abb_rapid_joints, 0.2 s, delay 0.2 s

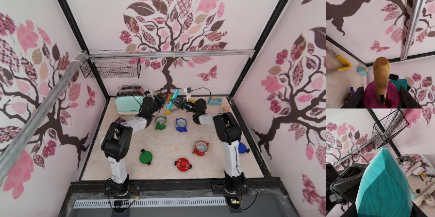R joints 19 128 78 70 -50 51, 483 -6 236, 33 92 22, 81 -16 -57, 58. L joints -23 108 68 39 17 -76, 498 46 251, 78 -63 -2, -14 -21 97, 49. Camera -139 68 879, 65 0 -76, -2 -100 -1
T_ROB_R: MoveAbsJ [19.3,127.9,77.6,69.6,-49.9,50.6], vmax, fine, tool0;
T_ROB_R: g_MoveTo 58.2;
T_ROB_L: MoveAbsJ [-22.8,108.2,67.5,38.8,16.8,-76.1], vmax, fine, tool0;
T_ROB_L: g_MoveTo 49.0;

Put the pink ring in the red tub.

T_ROB_R: MoveAbsJ [19.3,127.9,77.6,69.4,-49.9,50.6], vmax, fine, tool0;
T_ROB_R: g_MoveTo 17.1;
T_ROB_L: MoveAbsJ [-22.8,108.3,67.4,39.0,16.8,-76.1], vmax, fine, tool0;
T_ROB_L: g_MoveTo 63.8;
